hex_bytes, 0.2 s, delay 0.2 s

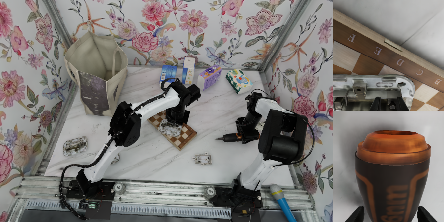R 373 834 407, 1 99 -10, 11 -10 -99, 62. L 52 802 458, -1 100 -1, 97 1 -26, 20. Camera 859, 0 83 55, 100 0 0

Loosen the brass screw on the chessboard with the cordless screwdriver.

8197C86D982F80F8025A78007F5800800800800CD3
